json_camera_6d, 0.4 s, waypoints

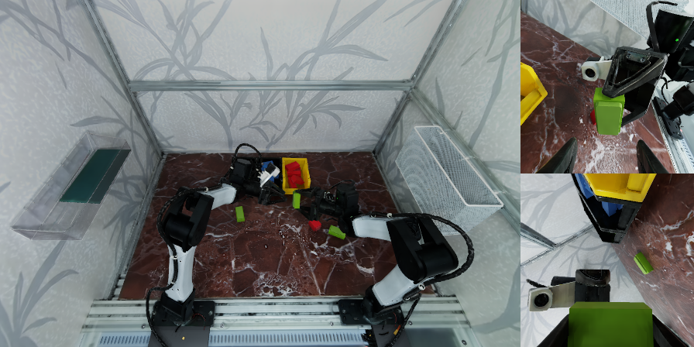R 148 101 878, -85 -18 49, 0 94 34, 63. L 84 85 877, 97 23 10, 2 35 -94, 53. Camera 884, 0 -64 -77
{"right": {"position": [0.148, 0.101, 0.878], "rotation": [0.523, -0.295, 0.799, 0.003, 0.939, 0.345], "gripper": 0.063}, "left": {"position": [0.084, 0.085, 0.877], "rotation": [0.254, -0.909, -0.330, 0.018, 0.346, -0.938], "gripper": 0.053}}

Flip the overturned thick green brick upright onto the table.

{"right": {"position": [0.148, 0.101, 0.878], "rotation": [0.524, -0.297, 0.799, 0.005, 0.938, 0.346], "gripper": 0.022}, "left": {"position": [0.132, 0.099, 0.881], "rotation": [0.252, -0.906, -0.340, 0.006, 0.353, -0.936], "gripper": 0.054}}
